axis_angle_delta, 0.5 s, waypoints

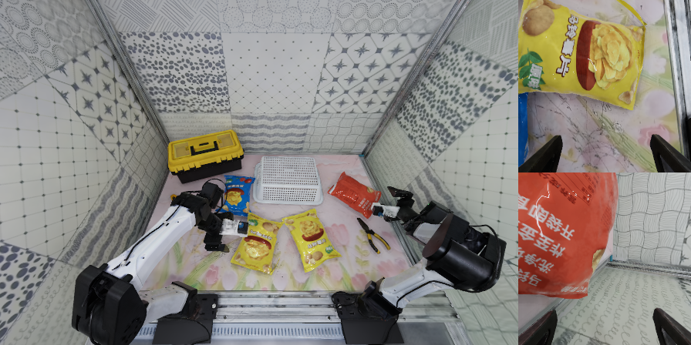R 379 -501 103, 93 11 -36, 36 1 93, 91. L 196 169 131, -6 -39 -92, -99 15 1, 86. Camera -41 61 799, 63 0 -78, 0 -100 0

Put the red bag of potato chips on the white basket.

right position: -0.8 0.3 -1.3; rotation: -0.13 -0.52 0.84 1.0; gripper: 9.1
left position: 0.0 0.0 0.0; rotation: -0.60 0.63 -0.49 0.1; gripper: 8.6
